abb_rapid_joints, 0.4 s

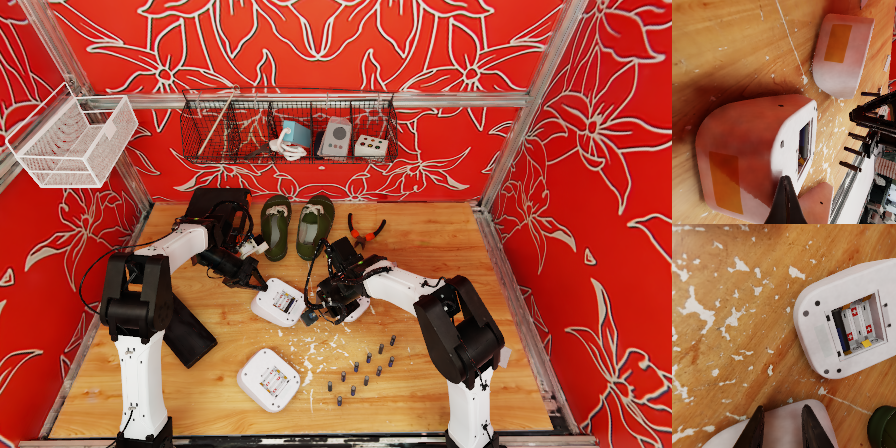R joints 34 112 75 -31 -21 -96, 332 -14 57, 9 49 -87, 70 59 40, 25. L joints -6 127 96 -65 45 18, 387 145 67, -14 -70 -70, -31 -64 70, 0. Camera -110 -45 873, 67 0 -75, 0 -100 0
T_ROB_R: MoveAbsJ [34.2,112.4,75.5,-31.3,-21.5,-96.2], vmax, fine, tool0;
T_ROB_R: g_MoveTo 24.9;
T_ROB_L: MoveAbsJ [-5.6,127.4,96.4,-65.2,44.9,18.4], vmax, fine, tool0;
T_ROB_L: g_MoveTo 0.0;

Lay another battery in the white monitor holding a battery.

T_ROB_R: MoveAbsJ [23.2,99.3,55.3,-17.3,-39.5,-84.0], vmax, fine, tool0;
T_ROB_R: g_MoveTo 26.0;
T_ROB_L: MoveAbsJ [-5.6,128.3,95.0,-65.2,42.1,18.4], vmax, fine, tool0;
